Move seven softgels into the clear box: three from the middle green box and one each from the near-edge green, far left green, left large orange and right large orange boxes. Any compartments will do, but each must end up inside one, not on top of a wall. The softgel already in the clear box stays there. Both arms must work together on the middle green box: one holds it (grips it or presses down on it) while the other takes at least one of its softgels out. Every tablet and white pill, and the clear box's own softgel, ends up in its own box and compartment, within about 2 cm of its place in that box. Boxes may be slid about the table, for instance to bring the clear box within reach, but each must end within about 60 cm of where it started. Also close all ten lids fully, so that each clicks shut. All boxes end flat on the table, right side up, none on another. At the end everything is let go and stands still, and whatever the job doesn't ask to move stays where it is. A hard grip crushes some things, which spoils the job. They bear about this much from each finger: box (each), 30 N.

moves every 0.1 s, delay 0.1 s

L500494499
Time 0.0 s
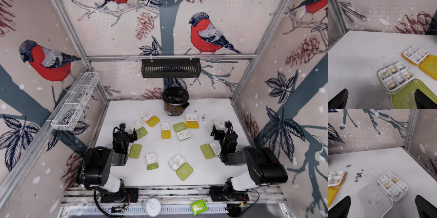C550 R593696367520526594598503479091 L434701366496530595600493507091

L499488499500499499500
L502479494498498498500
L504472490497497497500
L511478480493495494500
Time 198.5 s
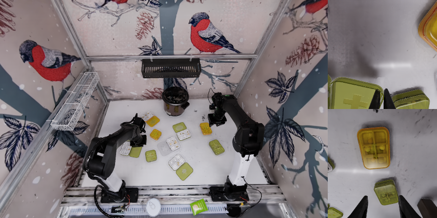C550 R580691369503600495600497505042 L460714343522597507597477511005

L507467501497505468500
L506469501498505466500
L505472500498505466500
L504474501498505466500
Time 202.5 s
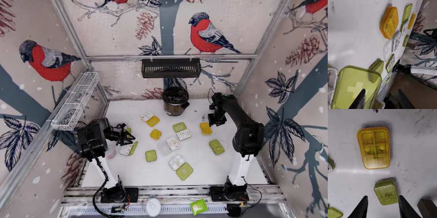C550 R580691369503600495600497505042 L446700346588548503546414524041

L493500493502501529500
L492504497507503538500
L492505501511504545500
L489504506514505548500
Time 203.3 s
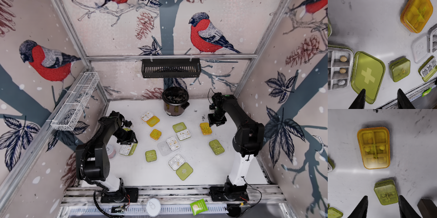C550 R580691369503600495600497505042 L450698340536593502593464501041

L486491517517503548500
L489489517517503546500
L492485518517504544500
L495485518515503537500
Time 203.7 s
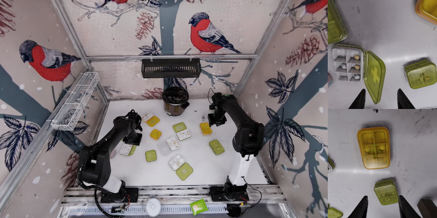C550 R580691369503600495600497505042 L453699339496600507599505486041

L498486517512503532500
L498489514510501523500
L499490511508501515500
L497489512508499509500
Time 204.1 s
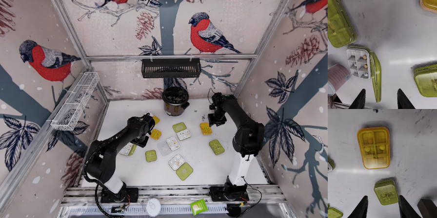C550 R580691369503600495600497505042 L455699339474596509594527478041

L496488514509498506500
L497488515510498505500
L498489514510499504500
L498489514509499503500
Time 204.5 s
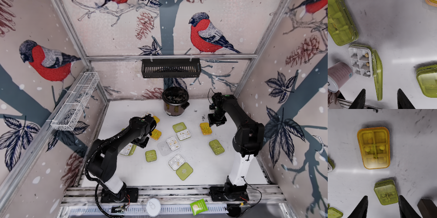C550 R580691369503600495600497505042 L455699339472596509593530479041

L498489514509499503500
L499490514509499503500
L499492511507499502500
L500495508505499500500
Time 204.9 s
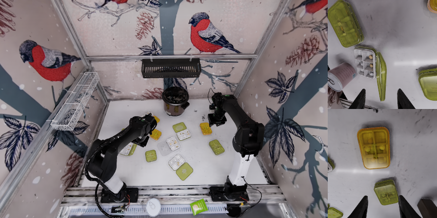C550 R580691369503600495600497505042 L454697341469594514592534481041

L501497505503500499500
L501498503
L501498502
L500499500
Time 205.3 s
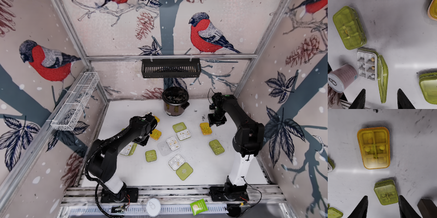C550 R580691369503600495600497505042 L454697342469594516592534482041

hold
hold
hold
hold
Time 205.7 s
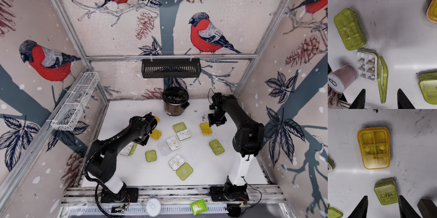C550 R580691369503600495600497505042 L454696342469594517592534482041

hold
hold
L500503498499505501500
L500504496498509501500
L499507495498510501500
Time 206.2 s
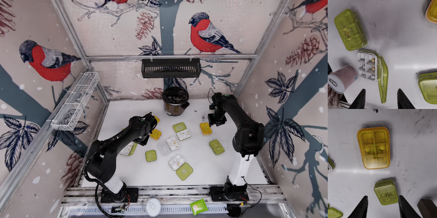C550 R580691369503600495600497505042 L455696343470594518592533480041

L497510494498510502500
L495515497496505502500
L494519499495501503500
L492522502493498504500
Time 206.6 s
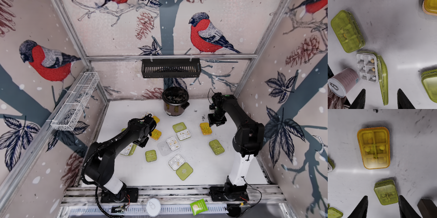C550 R580691369503600495600497505042 L454698342471594519590534473041

L490528501490497506500
L488528500490496506500
L489523501491496505500
L489513502495496503500
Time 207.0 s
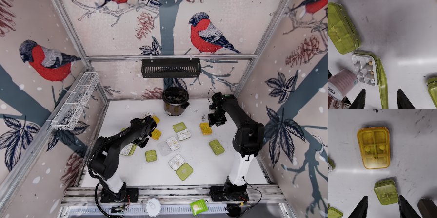C550 R580691369503600495600497505042 L452705342466593510590535473041

L489506502498496502500
L488500503500496500500
L487496503501495500500
L485493503503495499500
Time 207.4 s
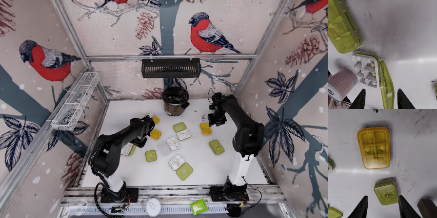C550 R580691369503600495600497505042 L448706343465593507591536477041

L485489503504494499500
L484488503505494499500
L482490502504493499500
L479493502502492500500
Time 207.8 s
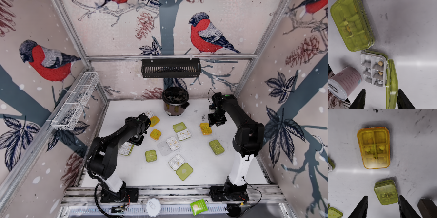C550 R580691369503600495600497505042 L444702344467594510593535485041

L478495502502492500500
L481497502501493500500
L485498502500494500500
L491499502500497500500
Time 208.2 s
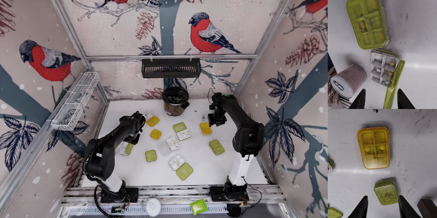C550 R580691369503600495600497505042 L438701344466594509594534493041

L496499502
L498499502
L499499502
L499499502
L499499502
hold
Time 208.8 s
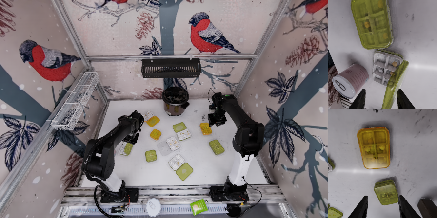C550 R580691369503600495600497505042 L437700345466594509594534494041

hold
L499501499
L499502499
L499502499
L499501499
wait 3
L497502499499498501500
L494503500499496501500
L486506502498492501500
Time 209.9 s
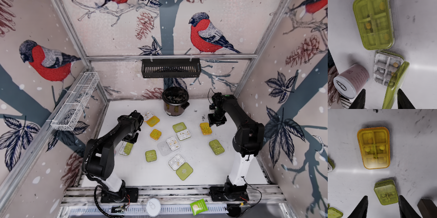C550 R580691369503600495600497505042 L436700345466594509594534495041

L480508503497489501500
L476511504496488501500
L476513503496489501500
L480515502495490501500
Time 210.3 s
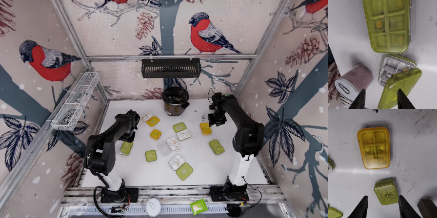C550 R580691369503600495600497505042 L429704347465594501594535504041

L483518502494491501500
L488519503494494501500
L492519501494495501500
L495517500494496501500
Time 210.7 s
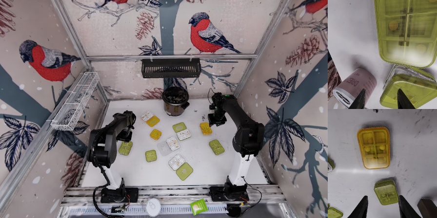C550 R580691369503600495600497505042 L424709348464593492593536507041

L497517500494497501500
L498514499495498501500
L499510498497498501500
L499510498498498501500
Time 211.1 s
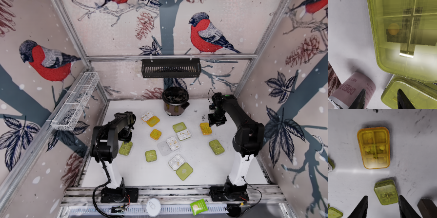C550 R580691369503600495600497505042 L424712349464592487593537506041

L499510498
L499509498
L499509498
L499509498
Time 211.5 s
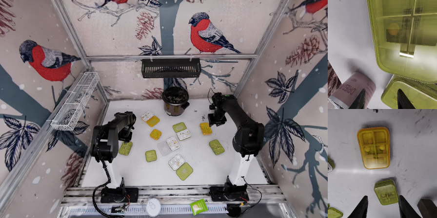C550 R580691369503600495600497505042 L424712349464592487593537506042

L499509498
L499509498
L499509498
L499509498
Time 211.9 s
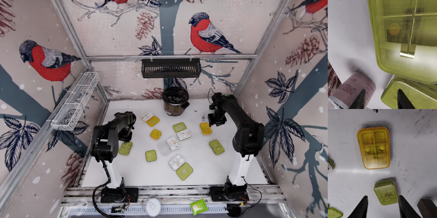C550 R580691369503600495600497505042 L424712349464592486592537507042

L499509498
L499509498
L499509498
L499509498
L501503499
L502498499500498500500
L505487500501499500500
L508477502502499500500
L512475503501503498479
L514477503499505496479
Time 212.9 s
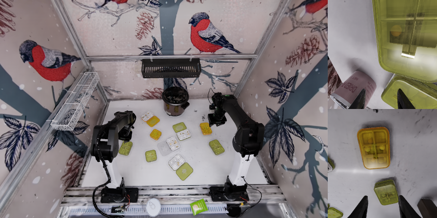C550 R580691369503600495600497505042 L424709350464592487592538509033

L525484506496513491488
L535488511494519487500
L550492520493528483500
L560496525491534480500
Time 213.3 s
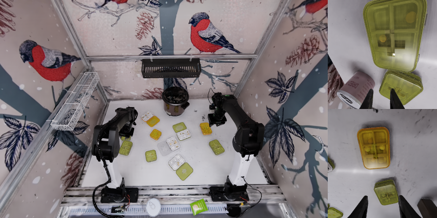C550 R580691369503600495600497505042 L431706356470595491595530496021

L566497529492538479500
L567496530493539479500
L567495530495540480500
L567494530496541480500
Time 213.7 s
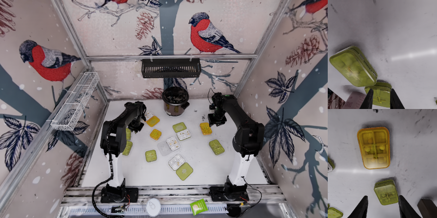C550 R580691369503600495600497505042 L449706369485599495591512461021

L565495529497540482500
L563495528499538483500
L554496522500532486500
L547497517500527488500
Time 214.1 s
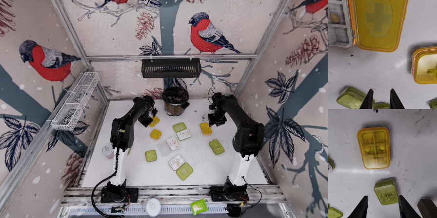C550 R580691369503600495600497505042 L466707382498600500573502432021

L535504509499519491500
L526511505499514493500
L518514499499509495500
L515513499500506496500
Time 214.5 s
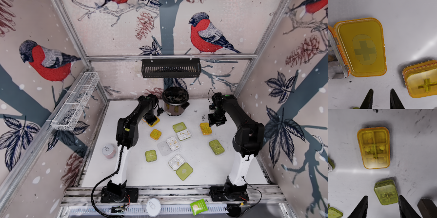C550 R580691369503600495600497505042 L472710386502600500564499423021

L514508498501505496500
L513504498500504496500
L513500498500504496500
L512498498500504496500
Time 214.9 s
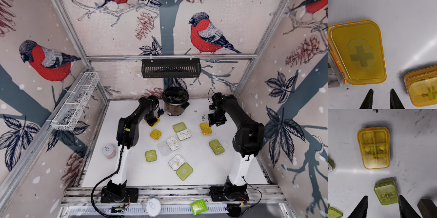C550 R580691369503600495600497505042 L472712386502600500563499423021

L512498498500504497500
L512498498500504496500
L511498498500503497500
L508498499500502498500
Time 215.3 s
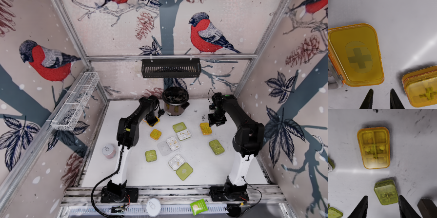C550 R580691369503600495600497505042 L475712386504600500561497421021

L504498499
hold
hold
L499498501
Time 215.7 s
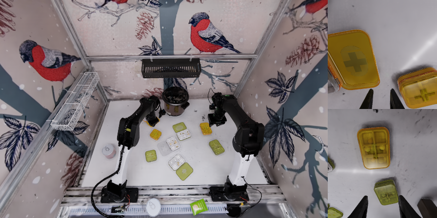C550 R580691369503600495600497505042 L476712385505600500561496421021

L499498501
L499498501
L499498501
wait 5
L498503500500501500500
L497506500499502500500
L496512501498503501500
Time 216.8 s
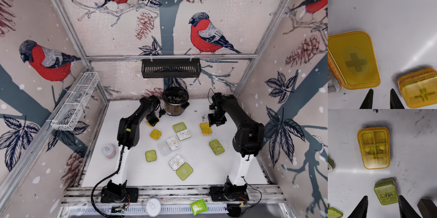C550 R580691369503600495600497505042 L476712386505600500560497420021

L496518501497504501500
L497522501496503501500
L497522501497501501500
L498516502
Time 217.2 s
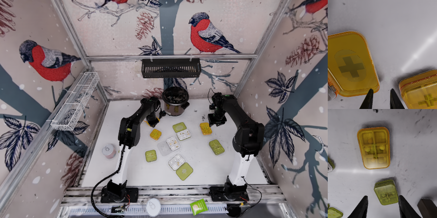C550 R580691369503600495600497505042 L476717385504600496558495418021

L498512502499500500500
L498509502
L497509501
L497507501
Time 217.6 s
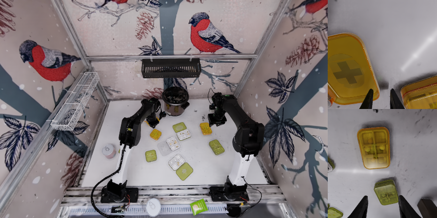C550 R580691369503600495600497505042 L476719385504600496558494418021

L498505502
L498504502
L498504502
L498504501
L498503501
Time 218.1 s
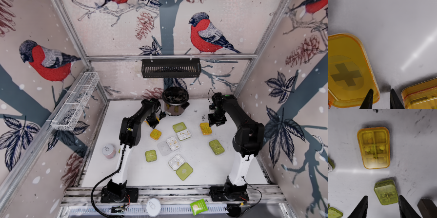C550 R580691369503600495600497505042 L475719386504600495558494418021

L499502501
L499502501
hold
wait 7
L500501499500500500484
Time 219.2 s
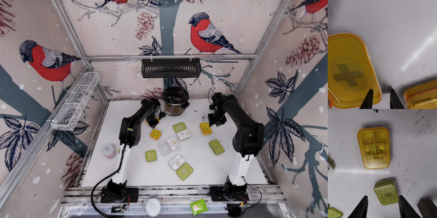C550 R580691369503600495600497505042 L475719386504600496558494418021

L500502499500500500484
L500501497499500501494
L501502496
L501501496
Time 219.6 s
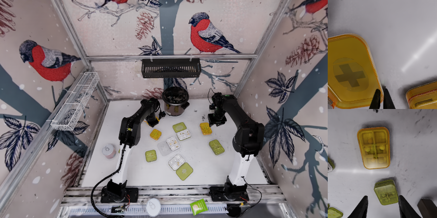C550 R580691369503600495600497505042 L475720387505600497558495419004

L500501496
L500495498500500500500
L500489499501500500500
L501484500502500499500
L502478501504500499500
L503478500502500498500
L503477499501500497500
L502476499498498496500
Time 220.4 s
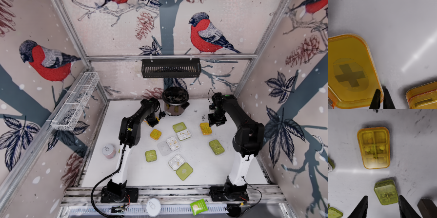C550 R580691369503600495600497505042 L475719386504600496558494419004

L503476499496496495500
L502479499497490496500
L499486496496483498500
L496490494497473499500
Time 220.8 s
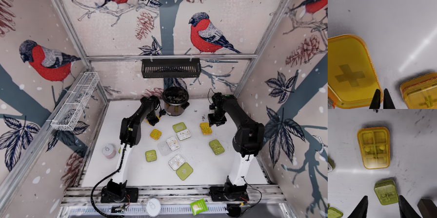C550 R580691369503600495600497505042 L476715386507599493562490422004

L497490497499466500500
L498489498501459500500
L498488499502454500500
L499484501504452499500
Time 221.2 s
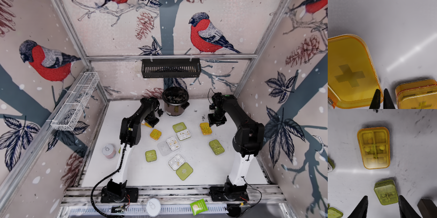C550 R580691369503600495600497505042 L475719383507599490584489447004

L500478502506451499500
L499477502506453499500
L499476504507455499500
L500476505507463498500
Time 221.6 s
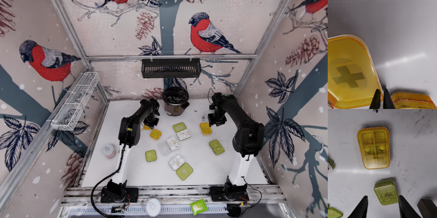C550 R580691369503600495600497505042 L475719381508599494599491487004

L500476506508470498500
L500479506507479499500
L500483507507486500500
L500489507506492501500
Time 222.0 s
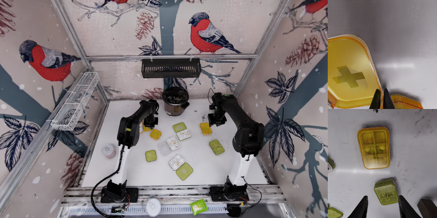C550 R580691369503600495600497505042 L475719381508600497599492509004

L500495506506496502500
L500497505505498502500
L499499505505498502500
L498499506504498502500
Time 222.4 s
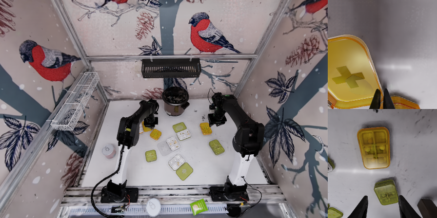C550 R580691369503600495600497505042 L475720381508600498599492512004

L498499506504498502500
L498498506504499502500
L498498506504499502500
L498498506504499502509
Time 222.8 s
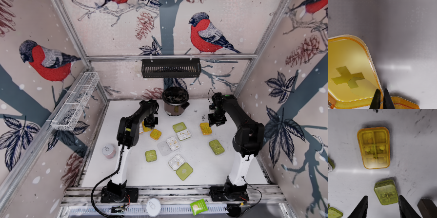C550 R580691369503600495600497505042 L475720381508600498599492512004

L498498505504499502509
L498498505504499502506
L497498504503499502500
L497498503
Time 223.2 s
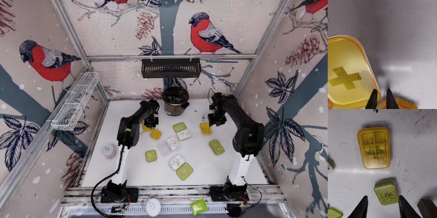C550 R580691369503600495600497505042 L476720381508600499599492512011

L497498502
L498498502
L499498502
L499498501
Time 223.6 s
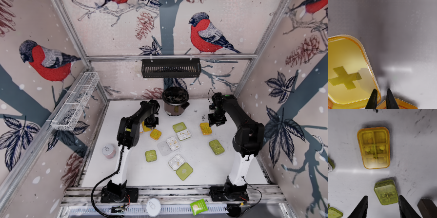C550 R580691369503600495600497505042 L476720381507600500599493512011

L499498501
L499498501
L499498501
L499498501
hold
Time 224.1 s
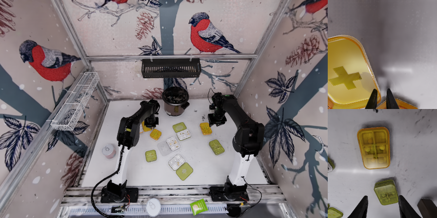C550 R580691369503600495600497505042 L476720382506600501599494512011

hold
hold
hold
hold
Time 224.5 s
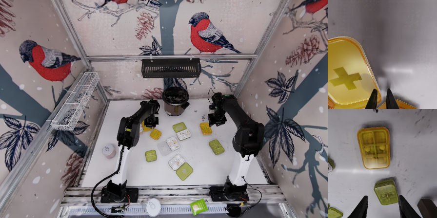C550 R580691369503600495600497505042 L475720382506600502599494512011

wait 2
L501494500501500498500
L502489501
L503476503505500497500
L504464505508500496500
L503458505508500496500
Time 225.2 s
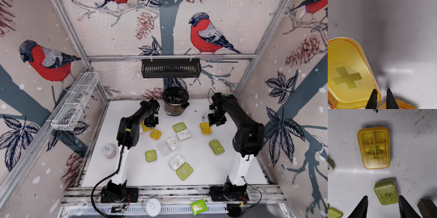C550 R580691369503600495600497505042 L475718383506600504599493512011

L502457503507499496500
L493468494503496498515
L484477486499492499515
L467483472496487500508
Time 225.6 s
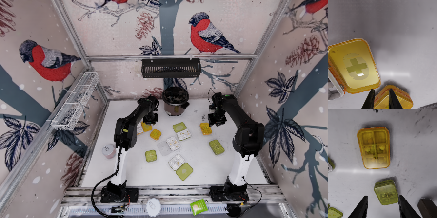C550 R580691369503600495600497505042 L474709383508599510598490515026

L454487461494482501500
L451488460494482501500
L456487466497483501500
L471488478499488500500
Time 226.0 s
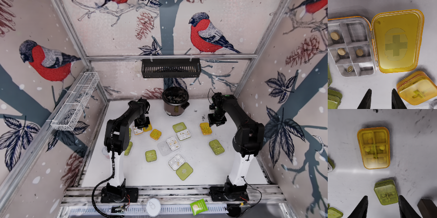C550 R580691369503600495600497505042 L457708371505600502594495533026

L482491483500493500500
L494493492501497500500
L500494495
L502493499
